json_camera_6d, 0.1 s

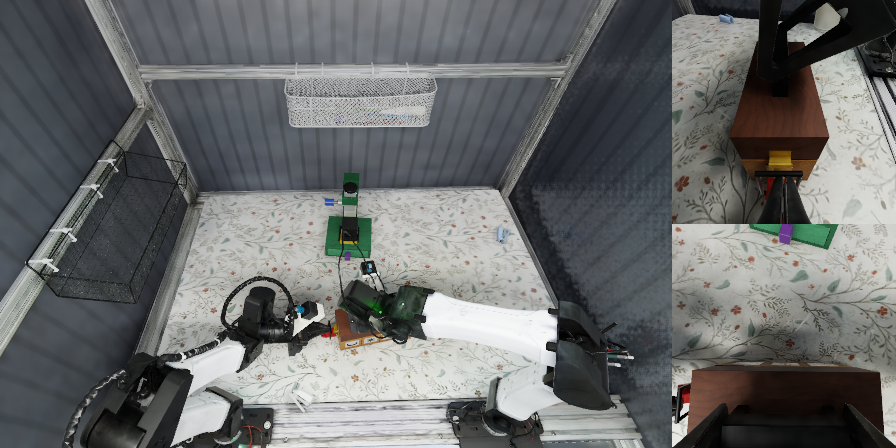R 82 207 793, -11 13 99, 98 -17 13, 80. L -29 263 813, 91 11 40, 19 74 -64, 0. Camera 880, -1 -63 -77
{"right": {"position": [0.082, 0.207, 0.793], "rotation": [-0.180, -0.978, 0.109, 0.978, -0.166, 0.126], "gripper": 0.080}, "left": {"position": [-0.029, 0.263, 0.813], "rotation": [0.370, -0.659, -0.655, 0.194, 0.744, -0.639], "gripper": 0.000}}

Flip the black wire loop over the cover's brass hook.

{"right": {"position": [0.087, 0.211, 0.799], "rotation": [-0.175, -0.975, 0.136, 0.980, -0.159, 0.123], "gripper": 0.038}, "left": {"position": [-0.020, 0.254, 0.811], "rotation": [0.360, -0.648, -0.671, 0.202, 0.757, -0.622], "gripper": 0.000}}
